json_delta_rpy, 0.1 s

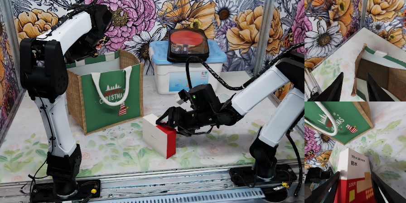R 189 -19 86, 48 74 -47, 33 -65 -69, 70. L 326 293 290, 53 52 -67, 69 -73 -2, 52. Camera -721 130 717, 86 -10 -50, -11 -99 0

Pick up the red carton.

{"right": {"position": {"x": 0.8, "y": -1.0, "z": 2.6}, "rotation": {"roll": -0.5, "pitch": -0.2, "yaw": -0.2}, "grip": 0.76}, "left": {"position": {"x": -4.6, "y": -7.1, "z": 1.9}, "rotation": {"roll": -0.7, "pitch": -0.2, "yaw": -1.1}, "grip": 0.57}}
